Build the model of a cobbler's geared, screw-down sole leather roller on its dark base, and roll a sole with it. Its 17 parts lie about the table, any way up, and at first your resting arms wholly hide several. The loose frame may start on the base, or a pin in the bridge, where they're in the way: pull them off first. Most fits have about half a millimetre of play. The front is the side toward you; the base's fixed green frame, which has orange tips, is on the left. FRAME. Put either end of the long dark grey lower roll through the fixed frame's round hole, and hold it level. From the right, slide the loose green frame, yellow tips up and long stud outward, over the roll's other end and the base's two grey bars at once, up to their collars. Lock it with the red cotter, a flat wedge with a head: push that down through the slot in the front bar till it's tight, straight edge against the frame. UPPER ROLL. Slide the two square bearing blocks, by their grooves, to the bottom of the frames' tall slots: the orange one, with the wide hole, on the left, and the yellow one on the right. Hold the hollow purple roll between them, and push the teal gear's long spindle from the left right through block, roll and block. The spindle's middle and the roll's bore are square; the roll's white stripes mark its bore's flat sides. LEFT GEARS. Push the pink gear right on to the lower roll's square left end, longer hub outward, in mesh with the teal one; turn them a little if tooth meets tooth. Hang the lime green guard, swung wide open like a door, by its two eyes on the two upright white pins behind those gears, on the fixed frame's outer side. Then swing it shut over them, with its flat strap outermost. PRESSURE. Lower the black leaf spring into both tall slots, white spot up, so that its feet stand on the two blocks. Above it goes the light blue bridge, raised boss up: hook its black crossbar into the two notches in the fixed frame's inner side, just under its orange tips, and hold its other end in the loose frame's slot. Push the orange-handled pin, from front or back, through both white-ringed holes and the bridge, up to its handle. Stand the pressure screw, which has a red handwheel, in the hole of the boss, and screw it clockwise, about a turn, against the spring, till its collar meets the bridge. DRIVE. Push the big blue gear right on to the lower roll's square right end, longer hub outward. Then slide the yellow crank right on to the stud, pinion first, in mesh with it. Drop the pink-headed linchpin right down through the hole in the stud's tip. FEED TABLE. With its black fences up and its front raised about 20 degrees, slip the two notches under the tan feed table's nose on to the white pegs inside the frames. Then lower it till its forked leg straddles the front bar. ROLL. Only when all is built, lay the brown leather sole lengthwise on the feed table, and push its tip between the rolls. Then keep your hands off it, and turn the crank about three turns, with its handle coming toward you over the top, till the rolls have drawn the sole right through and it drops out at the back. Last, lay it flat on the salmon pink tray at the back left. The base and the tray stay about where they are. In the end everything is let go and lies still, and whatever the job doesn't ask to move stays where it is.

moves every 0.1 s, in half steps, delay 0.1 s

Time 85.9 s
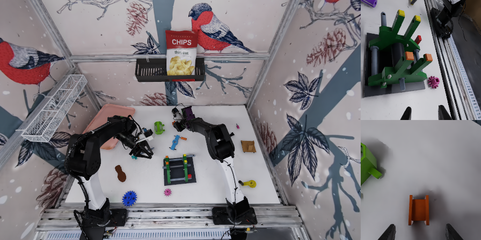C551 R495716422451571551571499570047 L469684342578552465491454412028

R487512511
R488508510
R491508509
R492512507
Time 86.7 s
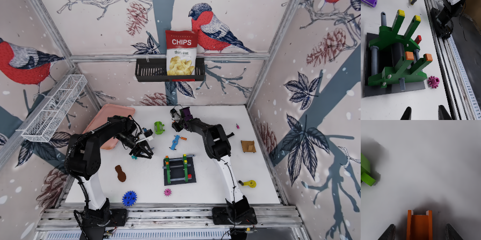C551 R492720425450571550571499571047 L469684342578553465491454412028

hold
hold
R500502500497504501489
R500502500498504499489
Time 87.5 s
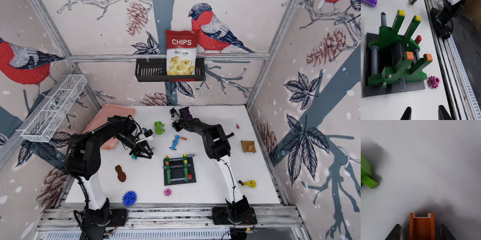C551 R492720425450570551572500570036 L469684342578553465491454412028

R504504500500502500489
R503502499500500500489
R503502499500500500494
hold
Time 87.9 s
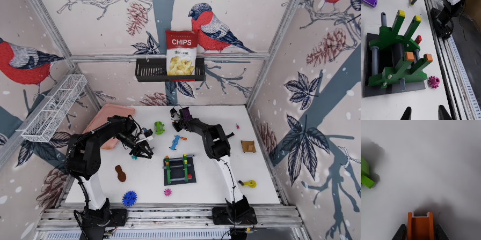C551 R492720425451571551572500569026 L469684342578553465491454412028

hold
hold
R503502499500500500474
R503502499500500500474
R503500499500500500481
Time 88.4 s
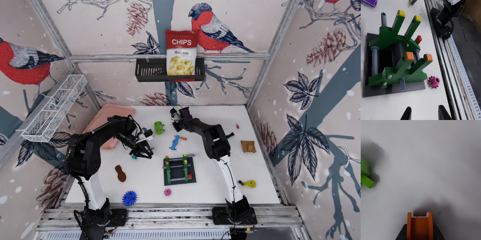C551 R492720425451571551572500569021 L469684342578553465491454411028

R503502499500500500481
R501502498500500500481
hold
hold
hold
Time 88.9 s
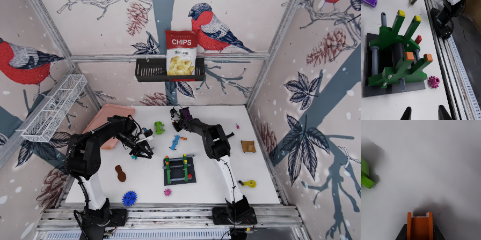C551 R492720425451570552572500569021 L469684342578553465491454411028

hold
hold
R502502496
R502502496
R502502496
hold
R502502496
hold
R502502496
R500502496
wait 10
R503474499
R504448497
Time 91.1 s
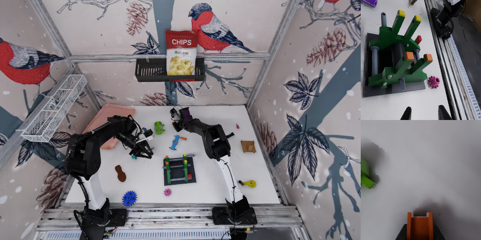C551 R492720425451570552572500569021 L469684342578553465491454411028

R493410483496504498490
R481374472498510499490
R459356440497524501490
R438348411499534502490
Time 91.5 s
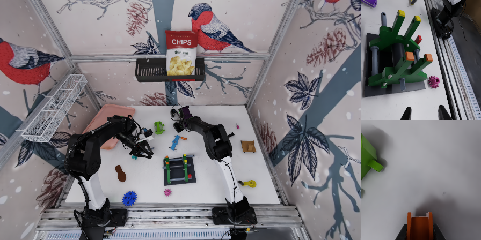C551 R494717419456578545574503567021 L469684342578553465491454411028

R440360382500542500490
R455386372500548500490
R485406374503556499490
R506412381505560498490
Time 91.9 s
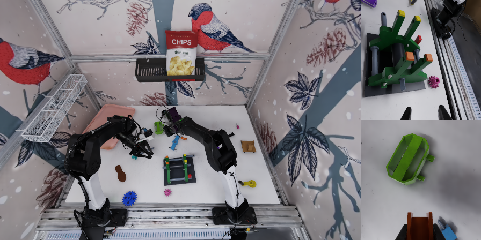C551 R484700395466582546582503557021 L469684342578553465491454411028

R517410382513560500490
R517406382520558504490
R517408378526556507490
R517412378529554509490
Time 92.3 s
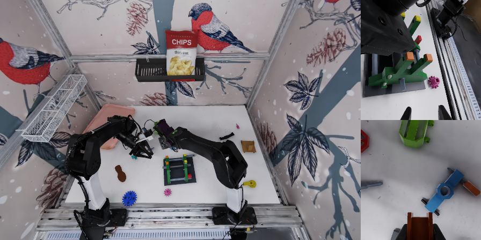C551 R485692370482584551593497537021 L469684342578553465491454411028

R512422379531548514490
R509430380530544516490
R508450416510536515490 L491516491490496497500
R507466452492532511490 L482532483480492496500
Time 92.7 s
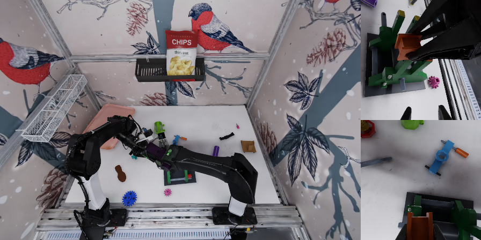C551 R486684346490580559597494524021 L469684342578553465491454411028

R506486492484526509490 L476542476474488493500
R494500506483518511490 L477542474471488491500
R486508509488510510490 L488524480481492492500
R480504508495506509490 L497508489490496493500
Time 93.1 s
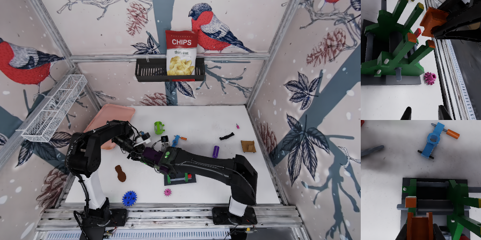C551 R490684341497585553599495513021 L465690340580548463495444417028

R475492509501504512490 L502498492495496493500
R473488513503502511490 L502498492496498495500
R473486513505502512490 L502498492496498495500
R473486513505502512490 L500500491495498497500
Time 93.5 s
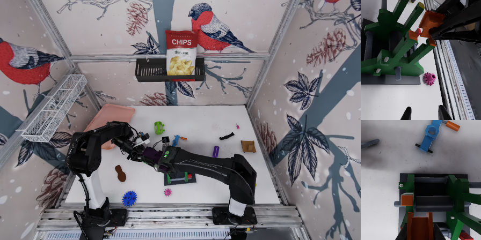C551 R491686340498586551599495512021 L465691339581546463495444417028

R475486514505502512490 L501500494495498497500
R477486513504502509490 L500498496
R484488509504502509490
R492492507
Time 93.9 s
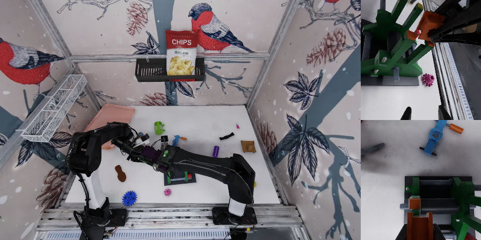C551 R488685341495585552599498512021 L465691339581545463494443418028

R498498504
hold
hold
hold
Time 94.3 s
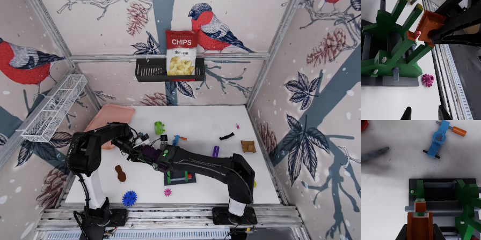C551 R487684342494585552599500511021 L465690339582544463495443418028

R504500500
R504500500
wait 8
R503504499498498499490
R503508499
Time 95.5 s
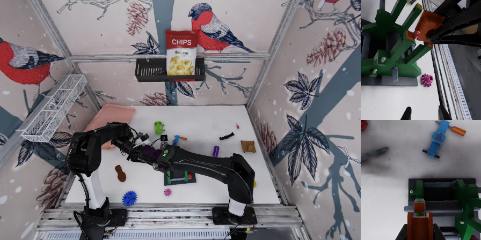C551 R487684342494585552599500511021 L465690338582544463495442419028

R501510498
R496510498
R496512498
R496514498
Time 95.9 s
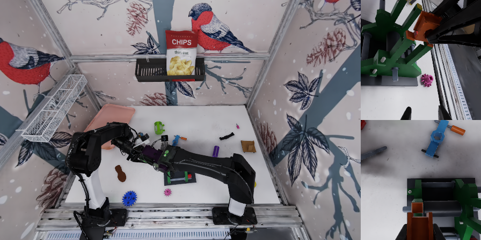C551 R488685342494585552599500511021 L465690338582544463495442419028

R496516498
R496516498
R496516498
R496516498
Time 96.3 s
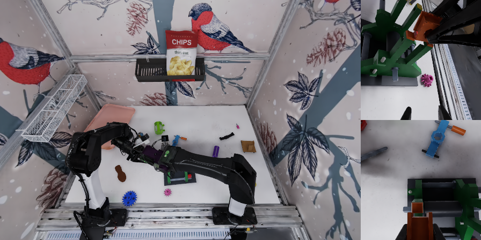C551 R488685342493585553599501511021 L465690338582544463495442419028

R496516498
R496516498
R496516498
R496516498
R496516498
R496516498
R496516503
R495516504
R494516506
R496516507
R496520507
R496522507
R494526506509498500490
R494528503522498501490
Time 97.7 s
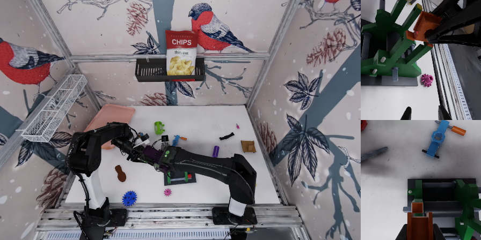C551 R488685342493585553599501511021 L465690338582544463495442419028

R494532503536498501490
R493534501543500500490
R493536501528500499490
R500500500500500500490
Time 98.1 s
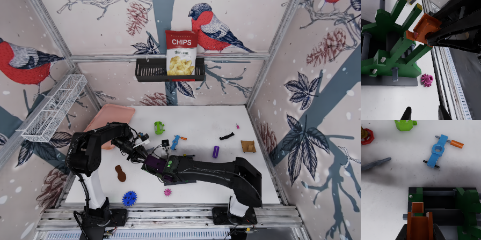C551 R488685341490573568599502513021 L465690338582544463495442419028

R500500500500500500490
R504498497
R502496496
R505498498
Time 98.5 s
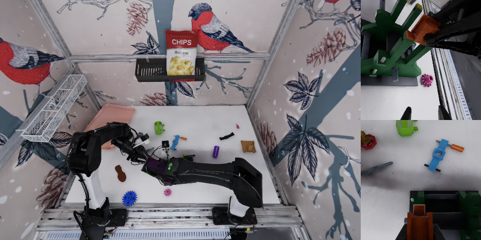C551 R487686342489571569599503512021 L465690338582544463495442419028

R504496500
R505494498
R504486500489500494490
R506480501478500491490
R501472498464498490490
R499478497456498488490
R500498487464496488490
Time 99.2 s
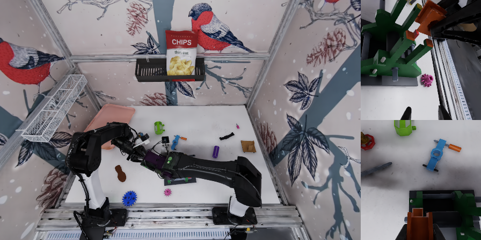C551 R488681344491577564599503511021 L465690338582544463495442419028

R501514480473494488490
R505524478482494491490
R497524485488494493490
R492524489492494498490
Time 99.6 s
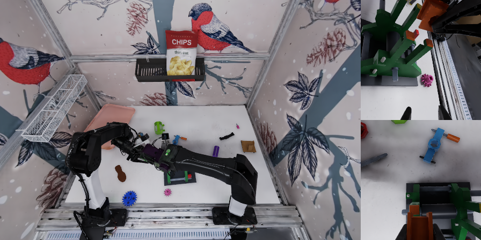C551 R489681343494583555599500510021 L465690338582544463495442419028

R493524492492496498490
R493522492492496498490
R489514494494496499490
R488512493496496500490
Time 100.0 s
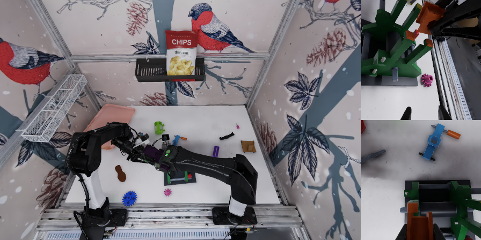C551 R489683342495584554599500511021 L465690338582544463495442419028

R489512494496496500490
R489512494496496500490
R491510495
R493508496
R496502498
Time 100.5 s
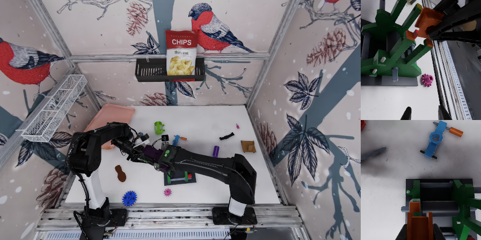C551 R488684342494585553599500511021 L465690338582544463495442419028

hold
hold
hold
R496502500499498502490
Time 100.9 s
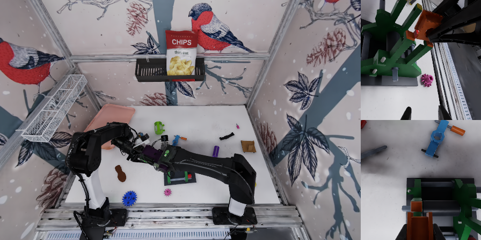C551 R488685342494585552599500512021 L465690338582544463495442419028

R491504500496498503490
R493504501
R496504500
R496500500
hold
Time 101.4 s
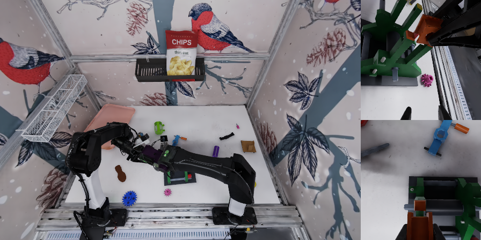C551 R487685341493586551599501513021 L465690338582544463495442419028

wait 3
R497496501
R499496502
R499496502
R497496501
R499496502
R499496502
hold
hold
R501498503
R500498504
R501502503
R501504503
R500508500
R500512500
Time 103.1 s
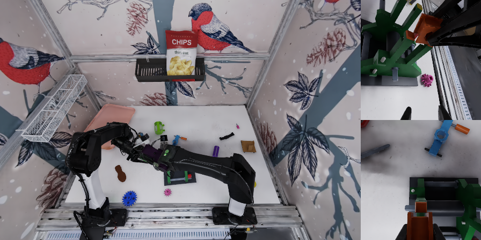C551 R487685342492586551599501513021 L465690338582544463495442419028

R503514499
R503514499
R503514499
R503514499
R503514499
R502512501
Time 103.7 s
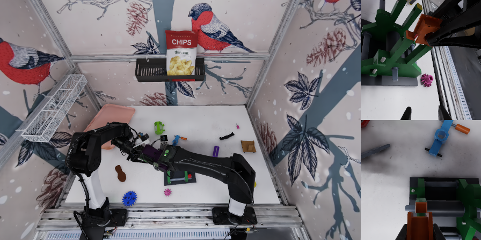C551 R487686342492586551599501513021 L465690338582544463495442419028

R500508500
hold
hold
hold
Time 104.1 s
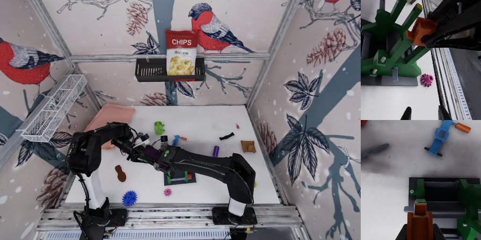C551 R487687342492586551599501513021 L465690338582544463495442419028

hold
R499500502
R500500504
R499500506
R499500506
R499504506
R500506504
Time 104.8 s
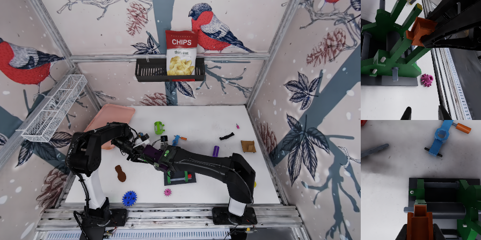C551 R487687342492586551599501513021 L465690338582544463495442419028

R498508504512500502490
R497512501526500502490
R497510501540502505490
R499512502547502505490
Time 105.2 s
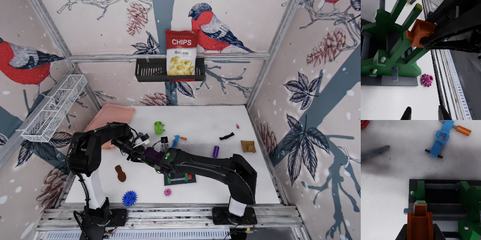C551 R487688342491582556599501514021 L465690338582544463495442419028

R499514502535502503490
R500518500518502500490
R500520500
R500524496
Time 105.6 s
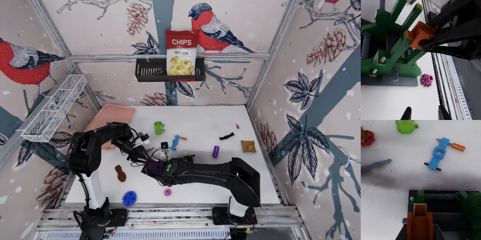C551 R487689342490571570599500514021 L465690338582544463495442419028

R500528496
R501532498
R501530498
R501534498
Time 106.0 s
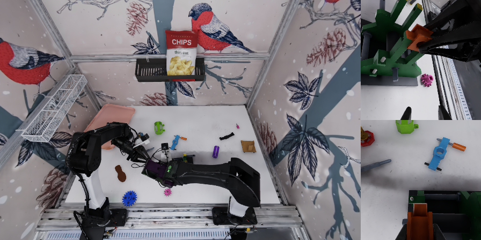C551 R487690342490570571599501514021 L465690338582544463495442419028

R500538496496500495490
R498538495496500495490
R500500500500500500490
hold
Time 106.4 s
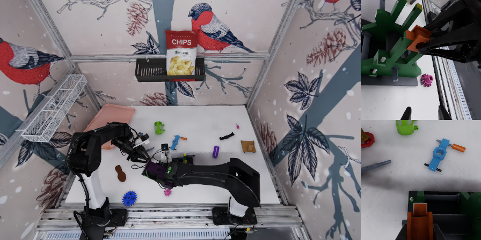C551 R487690342490569572599501514021 L465690338582544463495442419028

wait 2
R503508499495500497490
R504514497489500494490
R505514496489500494490
R505514496489500494490
R505514496489500494490
R504518497491500495490
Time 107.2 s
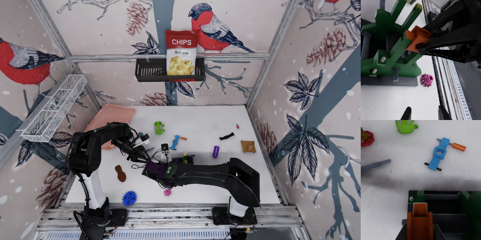C551 R487691342490570571599501514021 L465690338582544463495442419028

R504520497492500494490
R504520497494500494490
R504522497
R504526497
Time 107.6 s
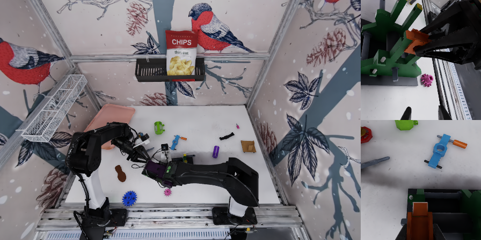C551 R487692342490571570599500514021 L465690338582544463495442419028

R505528498
R505532498
R504538497
R504540497
R504540497
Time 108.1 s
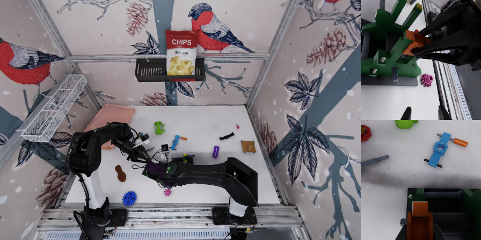C551 R487694342491571569599500513021 L465690338582544463495442419028

R504536497496500498490
R505532498
R505534498
R505532498
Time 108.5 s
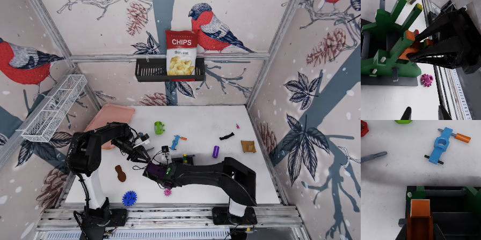C551 R487697342491572569599500513021 L465690338582544463495442419028

R505532498
R505532498
R505534498
R505532498
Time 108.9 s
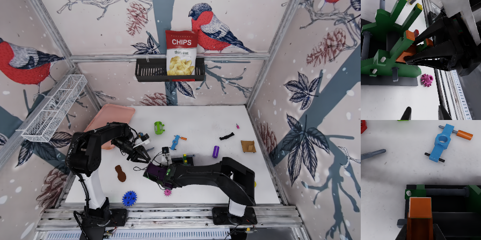C551 R487700342490572569599501513021 L465690338582544463495442419028

R505532498
R505534498
R505532498
R505528498
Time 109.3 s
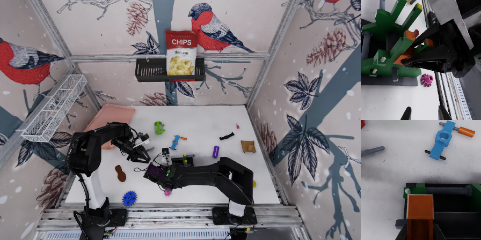C551 R487702342490572569599501513021 L465690338582544463495442419028

R505522498
R505518498
R505516498
R505518498
R505516498
R505516498
R505516498
R505516498499500497514 L492506503492496511500
R504516497499500497514 L484510505485494524500
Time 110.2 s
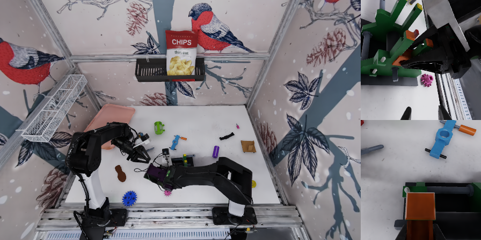C551 R487703342491572569599500513021 L465690338581545463495442419028

R505516498499500497512 L470516509474486541500
R504506500 L460518515469482554500
L451518524465474565500
L445516527464468572500
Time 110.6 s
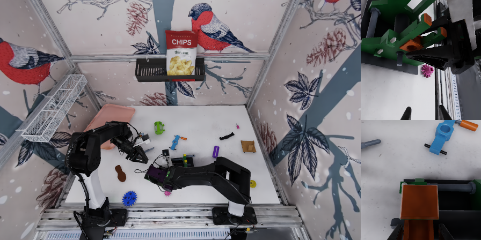C551 R487706341491573568599499513033 L461693339574554460511431428028

L439514529466460577506
L435512529468454578506
L431510532473448576506
L428506534478444576500
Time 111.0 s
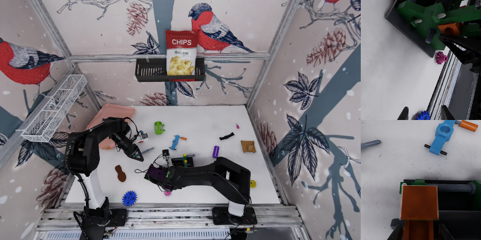C551 R487706342491572568599499513033 L453697343559570460548430447034

L423506539483440575500
L422506540488436575500
L419506543494432571505
L416506544497430571505
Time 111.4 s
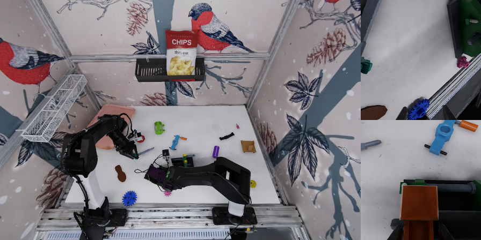C551 R487706342491572568599499513033 L443700347541584464581448474036

L412504546502426569506
L409504547506424566500
L407502548511422565505
L403502546514422564500
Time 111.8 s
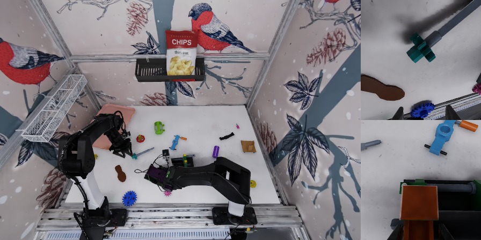C551 R487706342491572568599499513033 L431703352523593470597477506043

R500490500 L402504543517420561505
R497482501501500503500 L401506538520420560500
R497484501 L399506533523418560500
R497484501 L396504531526418559500
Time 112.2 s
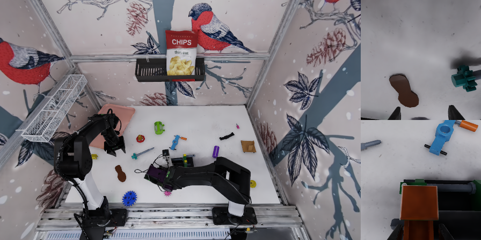C551 R487705342491572568599499513033 L418706357506598479591503541048

R499468486 L394500530531416557500
R499454472 L392498529534416556500
R505438457 L393494527538416556500
R502422449502500505500 L394490525541418555500
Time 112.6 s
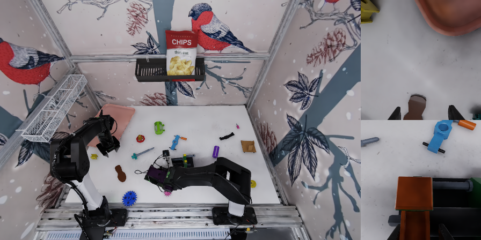C551 R488705340492573568599497514033 L403709359488598485565519573048

R526406446503500511500 L396484522544420555500
R555402448505502512500 L395478519546420554500
R579396467506504510500 L400482517545426551500
R591398487506504506500 L404486515545432548500
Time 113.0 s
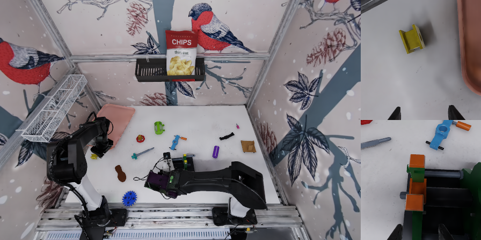C551 R490694331486573567598503517033 L390710359471595491529518594048

R579414505507506499500 L420504514537452538500
R566430512507504495500 L434518517528468528500
R545458513505502491500 L454510519520482522500
R527470510505502491500 L468500522516492517500
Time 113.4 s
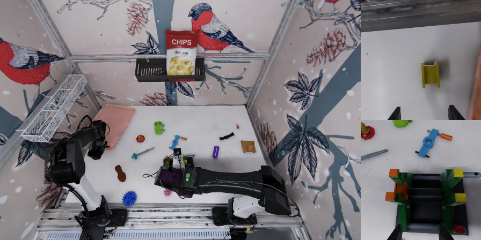C551 R500682330484572568599507516033 L380712359460592494504509600048

R515474506505500496500 L478496516510496515500
R507472504 L482498509507496513500
R504472505 L484496505505496512500
R504470505505500503500 L484496505503496511500
